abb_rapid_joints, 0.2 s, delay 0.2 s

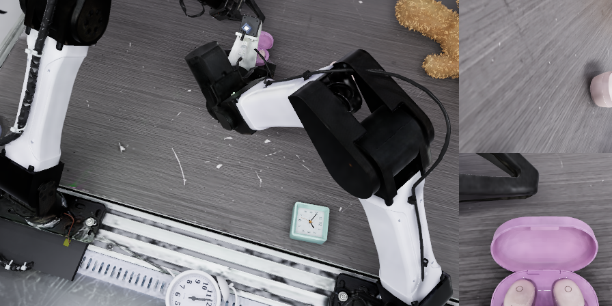R joints 56 128 74 12 48 36, 393 43 36, 88 -2 -48, -4 -100 -2, 77. L joints -14 138 102 -24 55 -7, 490 49 53, 8 -86 -50, -42 -49 77, 0. Camera -96 -56 703, 38 11 -92, 28 -96 0
T_ROB_R: MoveAbsJ [55.6,128.1,73.6,11.6,47.7,36.3], vmax, fine, tool0;
T_ROB_R: g_MoveTo 76.9;
T_ROB_L: MoveAbsJ [-13.6,137.9,102.5,-24.1,55.3,-6.6], vmax, fine, tool0;
T_ROB_L: g_MoveTo 0.0;

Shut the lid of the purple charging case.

T_ROB_R: MoveAbsJ [53.8,132.4,75.6,14.0,46.2,34.8], vmax, fine, tool0;
T_ROB_R: g_MoveTo 77.6;
T_ROB_L: g_MoveTo 0.5;
